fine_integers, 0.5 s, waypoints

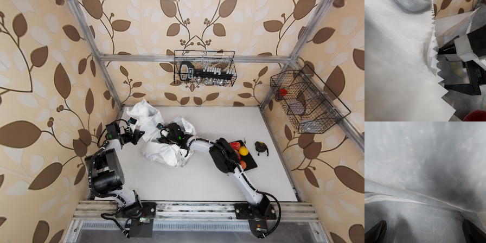R 447 207 51, 56 67 -48, 82 -53 23, 93. L 397 317 128, 66 -59 -47, -60 -79 15, 7. Camera -122 69 890, 62 0 -78, 1 -100 0
44696,20663,5095,-20794,-13257,-13941,9260,39706,31652,12797,22701,-6508,12789,711

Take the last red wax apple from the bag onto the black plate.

45187,21108,6500,-21236,-10885,-13250,9249,39749,31656,12786,22700,-6585,12829,0
